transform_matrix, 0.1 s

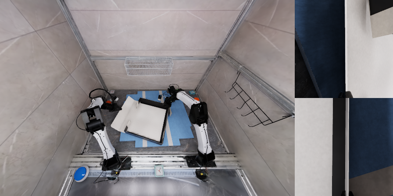R 475 -100 52, 6 45 -89, 94 -32 -10, 3. L 426 338 79, 20 -72 -67, -24 -69 68, 1. Camera -42 90 799, 64 -2 -77, -3 -100 0
right matrix: 0.334 0.941 0.055 0.475 0.833 -0.322 0.449 -0.100 0.441 -0.104 -0.892 0.052; gripper: 0.003
left matrix: 0.951 -0.237 0.197 0.426 -0.023 -0.695 -0.719 0.338 0.307 0.679 -0.666 0.079; gripper: 0.001

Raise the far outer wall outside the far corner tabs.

right matrix: 0.337 0.940 0.055 0.475 0.832 -0.325 0.450 -0.100 0.441 -0.106 -0.891 0.052; gripper: 0.000
left matrix: 0.927 -0.277 0.252 0.417 -0.094 -0.822 -0.561 0.315 0.363 0.497 -0.788 0.110; gripper: 0.000
